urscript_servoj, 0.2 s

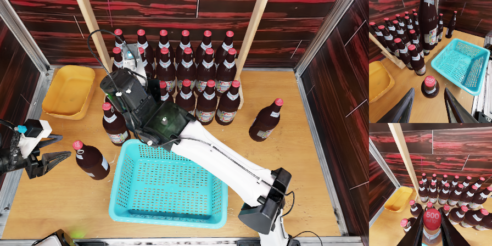R joints 56 118 127 -36 43 19, 401 89 378, 93 17 -34, 17 -98 -1, 29. L joints 32 73 67 -79 60 85, 251 290 263, 50 -71 -51, -82 -57 0, 56. Camera -7 -12 867, 48 -4 -88, -1 -100 3
servoj([0.9768, 2.0546, 2.2221, -0.6288, 0.7543, 0.3348]) # right
rq_move(177) # right
servoj([0.5640, 1.2703, 1.1666, -1.3779, 1.0549, 1.4764]) # left
rq_move(104) # left

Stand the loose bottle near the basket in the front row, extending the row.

servoj([0.9775, 2.0566, 2.2177, -0.6272, 0.7501, 0.3336]) # right
rq_move(255) # right
servoj([0.5609, 1.2689, 1.1645, -1.3740, 1.0496, 1.4704]) # left
rq_move(102) # left
